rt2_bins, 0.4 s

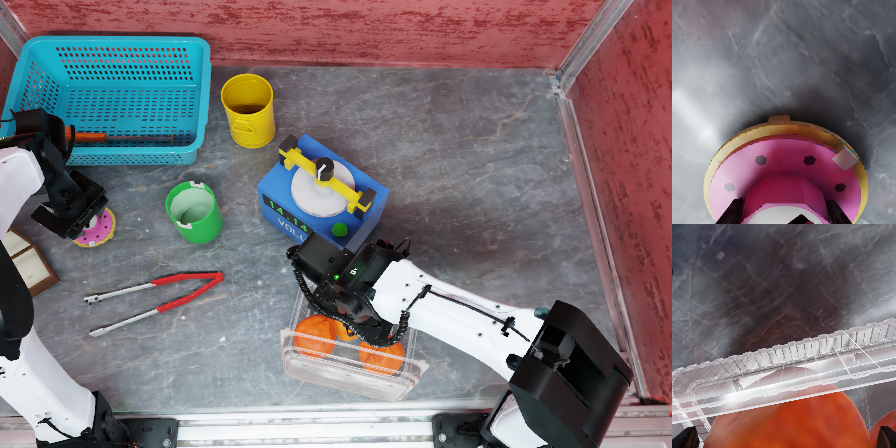R 191 -72 46, 3 -1 -100, -46 -89 -1, 80. L 365 393 32, 4 6 -100, 85 -53 1, 36. Camera 13 2 851, 39 -6 -92, -2 -100 6

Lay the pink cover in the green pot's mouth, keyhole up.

0 128 128 128 128 128 128 48 128 128 128 128 128 128 161
